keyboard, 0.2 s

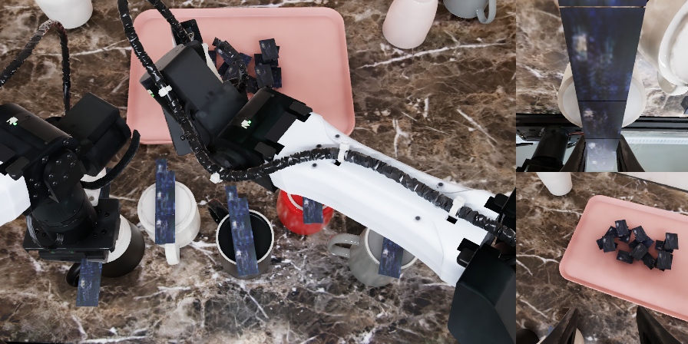R -67 621 347, -24 74 62, 94 2 35, 56. L -202 666 156, 0 99 -17, 100 0 1, 26. Camera 787, 2 93 38, 100 -2 0

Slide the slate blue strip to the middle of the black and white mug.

R> d6 r7 s50 e2 L> s2 x26
